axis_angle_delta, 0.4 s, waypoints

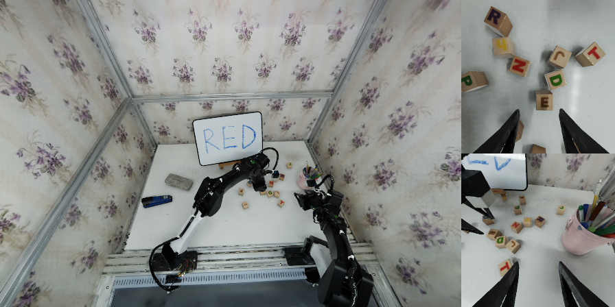R 264 -323 116, 83 24 -51, 27 -96 -1, 53. L 341 -139 65, 4 -40 -91, -100 -9 0, 52. Camera -141 53 910, 66 -2 -76, -4 -100 0

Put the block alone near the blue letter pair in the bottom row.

right position: 0.0 0.0 0.0; rotation: 0.20 0.46 0.86 0.1; gripper: 5.2
left position: -1.0 -0.8 -3.5; rotation: -0.39 0.64 -0.66 0.9
